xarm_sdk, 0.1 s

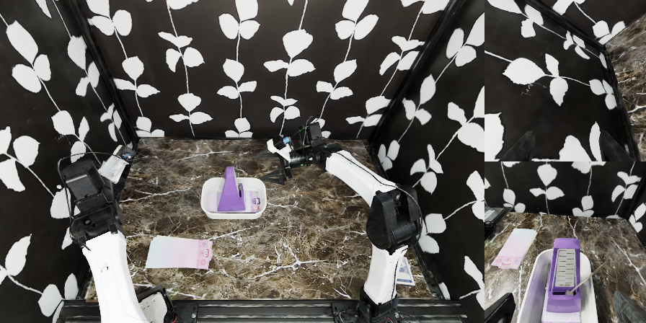R 393 6 235, -4 95 -31, 100 6 3, 92. L 296 464 340, 83 44 -34, -2 -58 -81, 60. Camera -119 87 878, 64 -2 -77, -1 -100 2
right.set_servo_cartesian([392.9, 5.7, 234.9, 173.8, -71.6, 99.1])
right.set_gripper_position(842)
left.set_servo_cartesian([296.1, 463.7, 339.6, -112.7, -28.4, -50.6])
left.set_gripper_position(553)

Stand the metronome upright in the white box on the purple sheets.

right.set_servo_cartesian([392.3, 6.5, 241.8, 172.3, -71.9, 100.8])
right.set_gripper_position(850)
left.set_servo_cartesian([296.1, 463.7, 339.5, -112.7, -28.4, -50.6])
